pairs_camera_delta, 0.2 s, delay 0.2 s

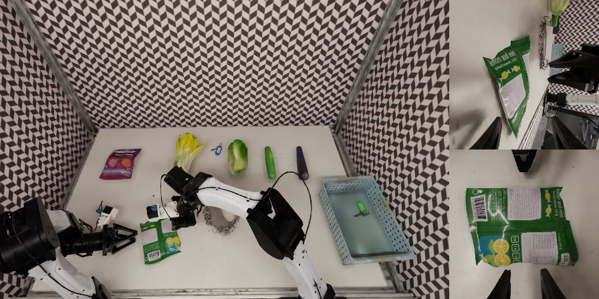R -169 249 862, -47 66 58, -28 -74 61, 30. L -305 289 846, 89 2 45, 36 -64 -68, 56. Camera 883, -1 -64 -77

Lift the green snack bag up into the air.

R: position x=+2 y=+2 z=+3 rotation rx=-0.4 ry=+0.9 rz=-0.5 grip=-1 | L: position x=+6 y=+7 z=-4 rotation rx=-2.9 ry=+1.6 rz=-1.9 grip=+1
